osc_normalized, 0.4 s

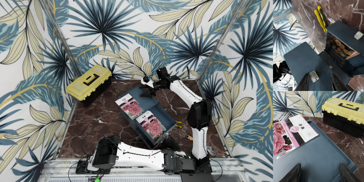R 413 15 237, -5 90 -44, 100 6 2, 69. L 112 -125 185, 84 -20 -51, -35 52 -78, 36. Camera -114 62 894, 63 -2 -78, -1 -100 1

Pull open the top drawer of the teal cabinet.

[0.000, 0.000, 0.000, 0.000, 0.000, 0.000, -0.56, -0.078, 0.028, 0.315, 0.034, 0.194, -0.089, -0.06]
